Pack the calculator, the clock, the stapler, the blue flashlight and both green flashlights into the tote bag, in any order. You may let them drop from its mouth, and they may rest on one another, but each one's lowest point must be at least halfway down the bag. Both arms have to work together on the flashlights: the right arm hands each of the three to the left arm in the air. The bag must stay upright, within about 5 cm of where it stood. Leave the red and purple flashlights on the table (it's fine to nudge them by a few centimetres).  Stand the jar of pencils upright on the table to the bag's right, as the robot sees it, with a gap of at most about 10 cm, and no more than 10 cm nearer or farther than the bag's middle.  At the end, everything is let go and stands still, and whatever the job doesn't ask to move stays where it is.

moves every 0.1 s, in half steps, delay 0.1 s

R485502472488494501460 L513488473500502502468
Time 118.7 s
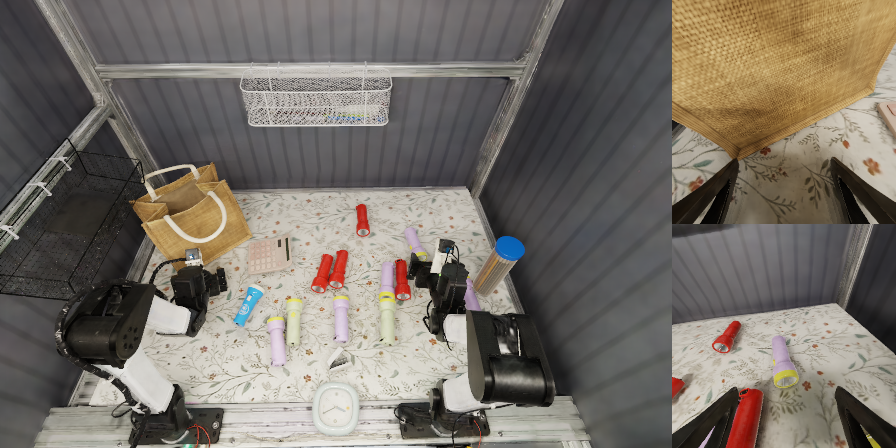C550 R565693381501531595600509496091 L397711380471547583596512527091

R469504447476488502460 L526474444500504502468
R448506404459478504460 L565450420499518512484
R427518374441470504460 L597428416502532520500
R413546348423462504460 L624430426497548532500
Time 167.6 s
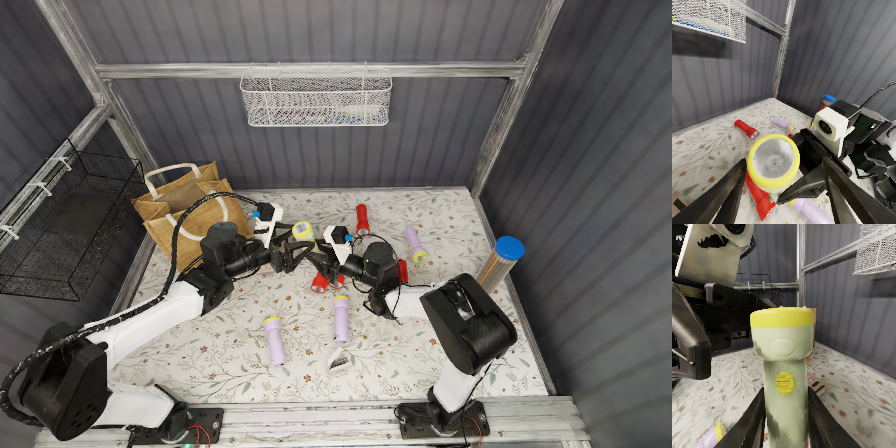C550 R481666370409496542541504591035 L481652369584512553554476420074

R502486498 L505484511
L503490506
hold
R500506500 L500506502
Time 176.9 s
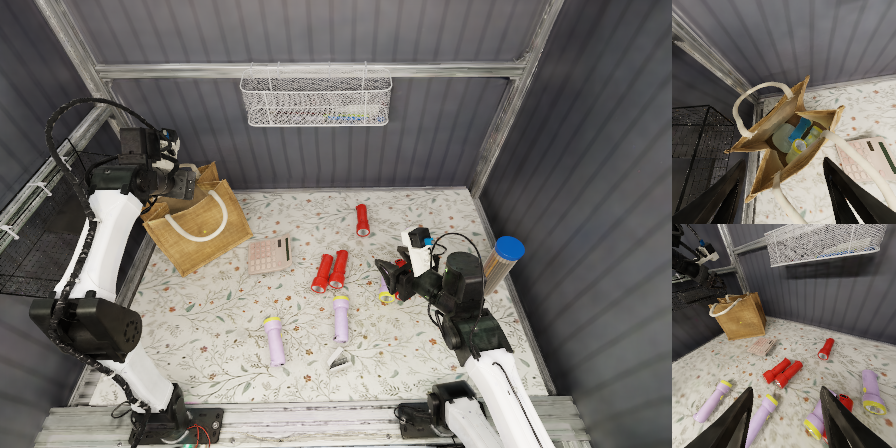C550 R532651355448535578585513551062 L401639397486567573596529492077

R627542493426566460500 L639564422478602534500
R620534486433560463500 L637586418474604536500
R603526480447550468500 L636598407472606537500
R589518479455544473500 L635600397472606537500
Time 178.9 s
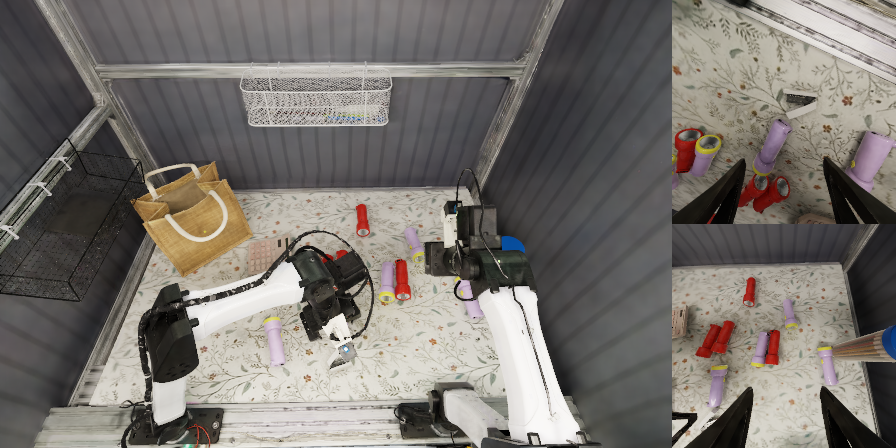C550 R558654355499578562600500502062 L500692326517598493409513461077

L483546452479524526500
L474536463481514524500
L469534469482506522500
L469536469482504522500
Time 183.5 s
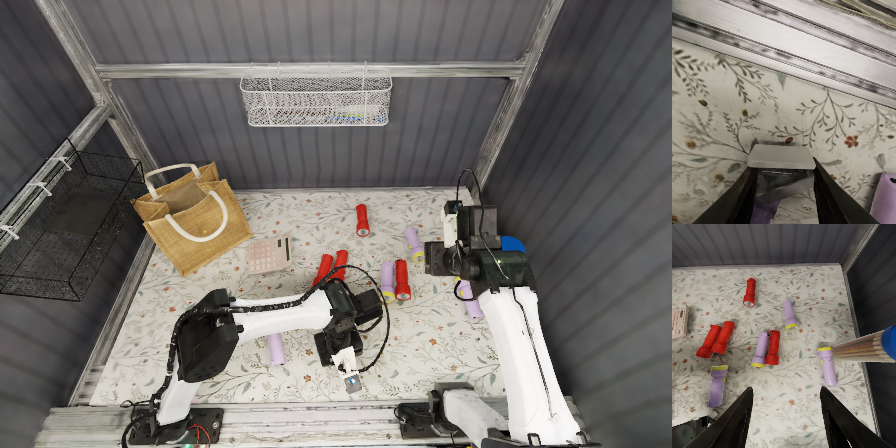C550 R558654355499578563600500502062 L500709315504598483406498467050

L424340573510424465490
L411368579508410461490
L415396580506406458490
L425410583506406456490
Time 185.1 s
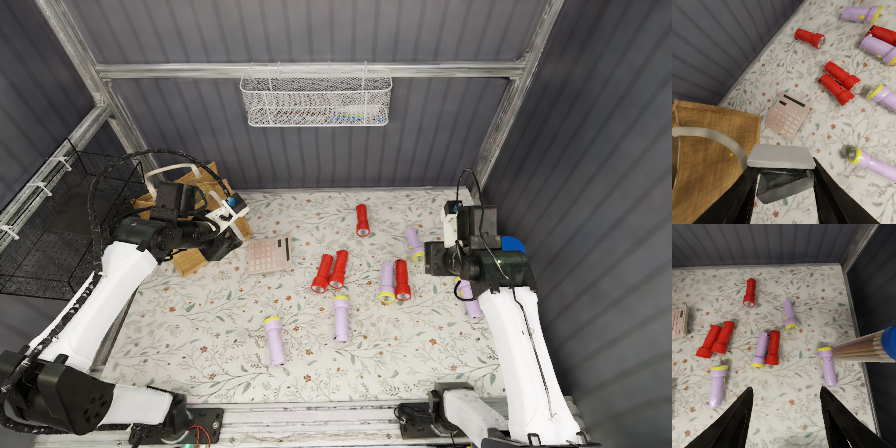C550 R558654355499578563600500502062 L434656375531575559570524433050

L373400636526412464490
L367412637528414467490
L363420637527416469490
L368438627527422473490
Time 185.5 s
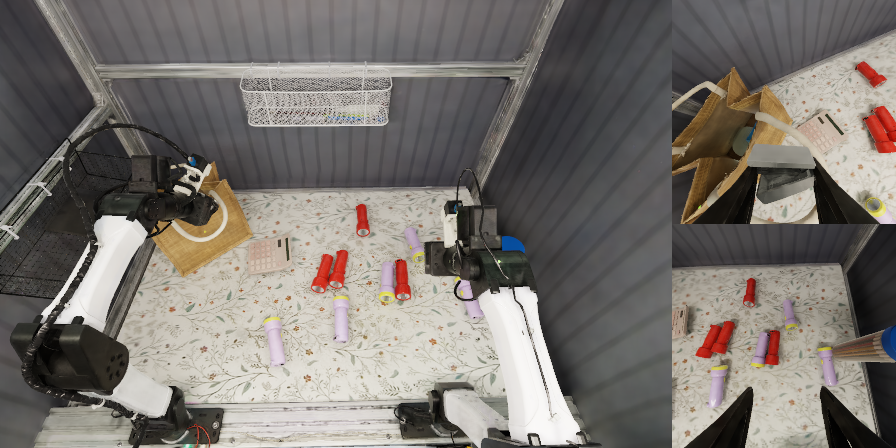C550 R558654355499578563600500502062 L412649397511569572596510475050

L373446620527428477490
L407474587526446485490
L436496560525462491490
L464500533524478496490
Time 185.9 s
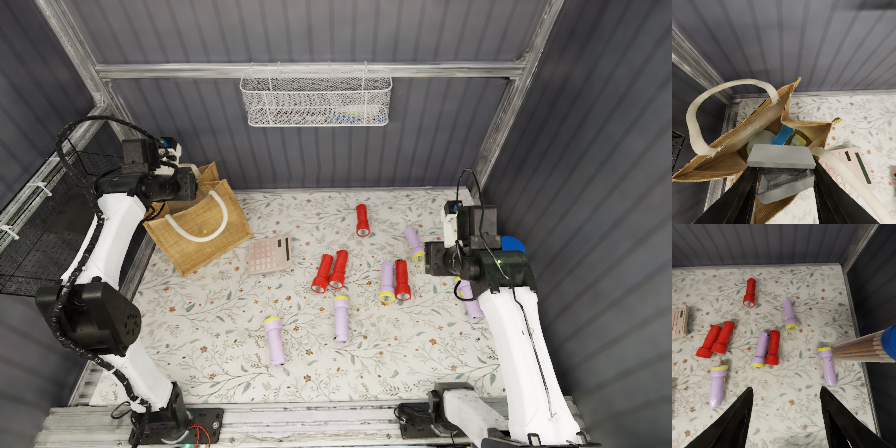C550 R558654355499578563600500502062 L397652410497567574600501503050

L479498524524486500490
L486472523526490505490
L486446521527492507490
L486430521527494507490
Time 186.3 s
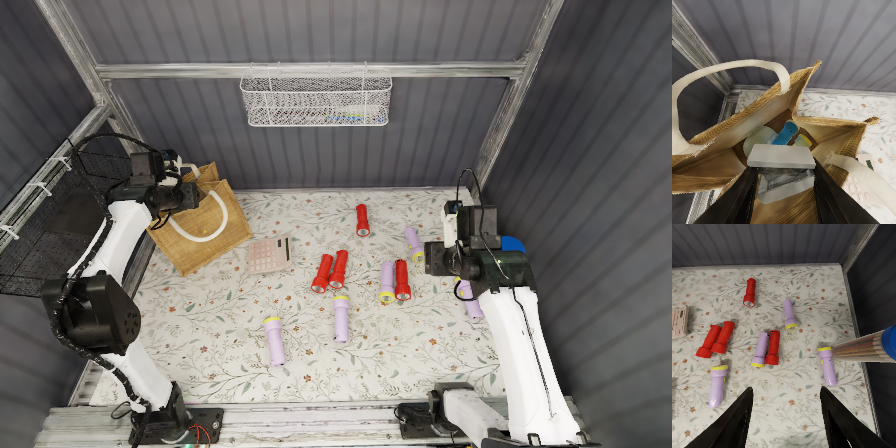C550 R558654355499578563600500502062 L395661411495569573600498508050

L486432517525494507490
L489436513523494506490
L489436513523494506490
L489440511522496504490
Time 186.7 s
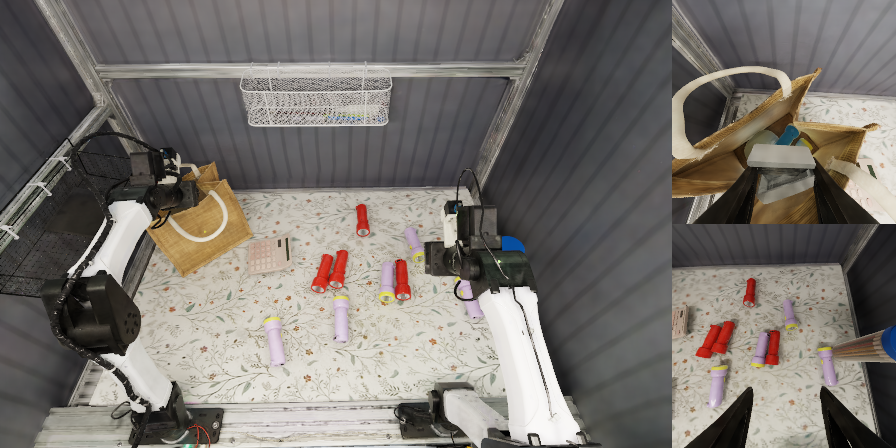C550 R558654355499578563600500502062 L394660412494566575600499509050

L493448507518496504490
L496460504514498503490
L500476502508500501490
L500492502
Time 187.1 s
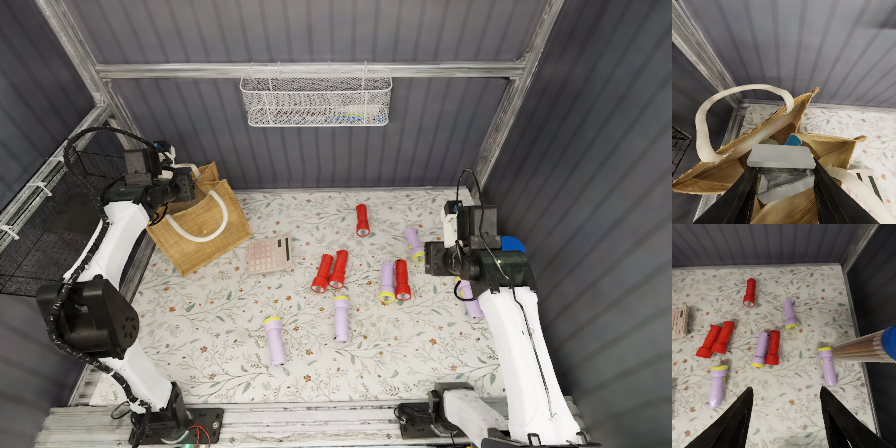C550 R558654355499578563600500502062 L393653413491560580599500511050

hold
L502506500
L502506500
L502506500
L504506500
L504504500
L502506500
L500504500
L502504500
L502504500
L502504500
L500504500
L500504500
L500504500
L500504500498500502528
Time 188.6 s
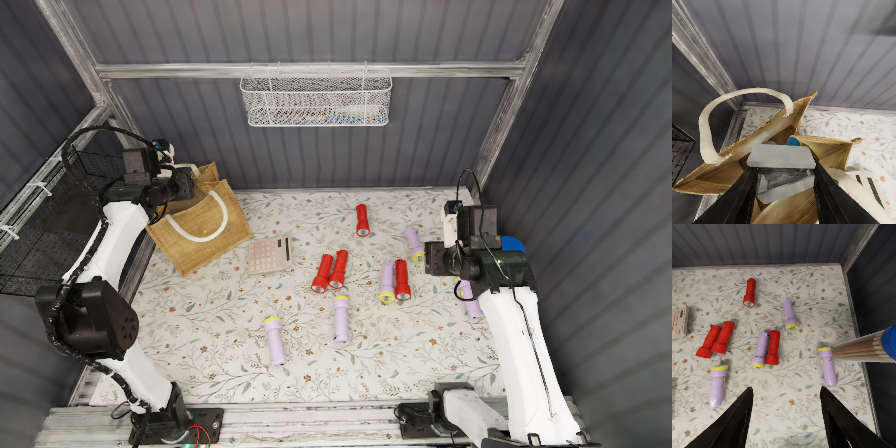C550 R558654355499578563600500502062 L393652413491559581599500511050

L500504500498500502528
L500504500498500500524
L498508498
L502486478
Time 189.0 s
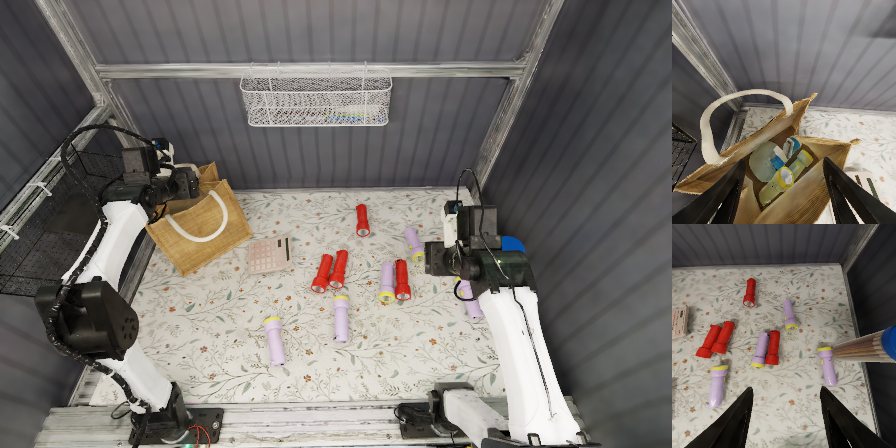C550 R558654355499578563600500502062 L393651413491558581599500511076

L508460461496498502500
L545436438493496511500
L581412420492494519500
L627418421489494531500
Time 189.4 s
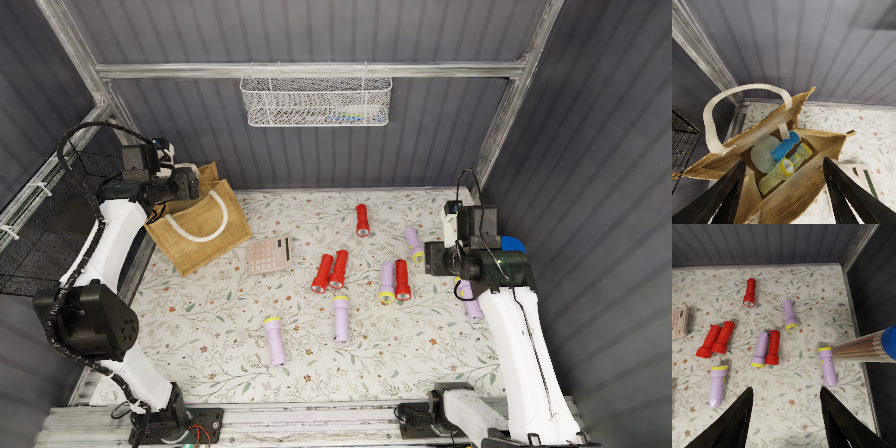C550 R558654355499578563600500502062 L397649410490562578599502510076

L640444426484488539500
L630488433475480544500
L615524439469472549500
L602574448465468551500
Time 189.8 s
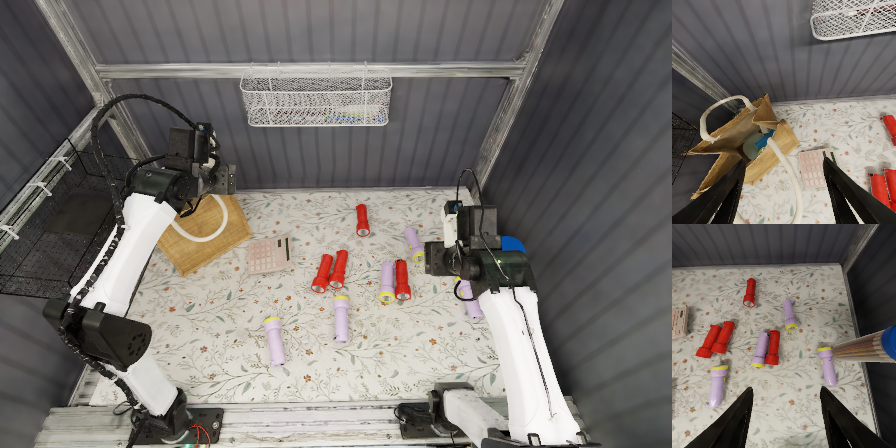C550 R558654355499578563600500502062 L427633401485560578598517505076

L592602447464468553500
L572626445471470551500
L557628450479472548500
L540636460486474541500
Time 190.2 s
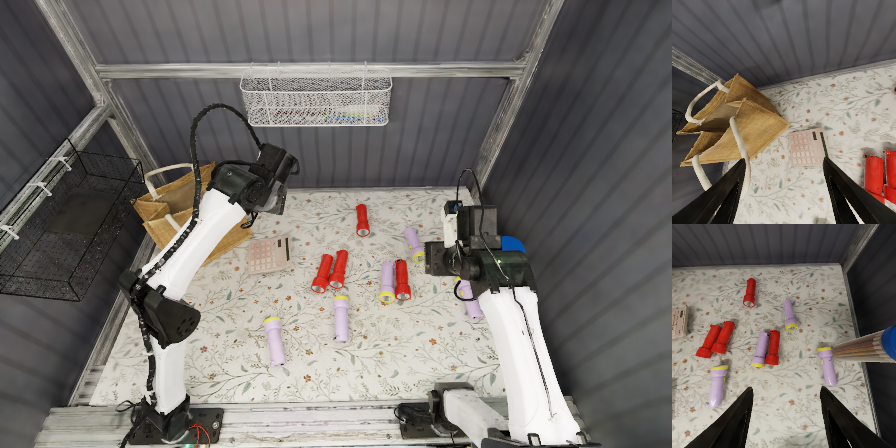C550 R558654355499578563600500502062 L450648395468567567592538506076

L531648469490478535500
L527662477493480531500
L528666483495484528500
L533652491502488522500
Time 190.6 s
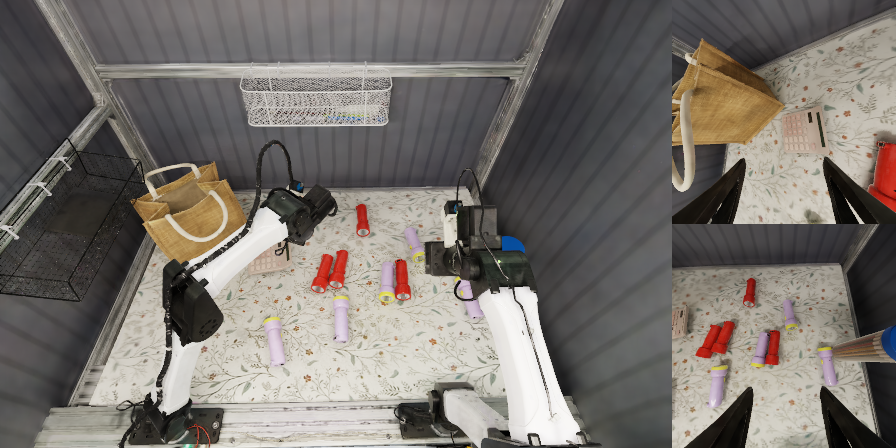C550 R558654355499578563600500502062 L459672389453567558585552507076

L531642491504490521500
L525616493504492519500
L519598492504492517500
L507572493505494515500
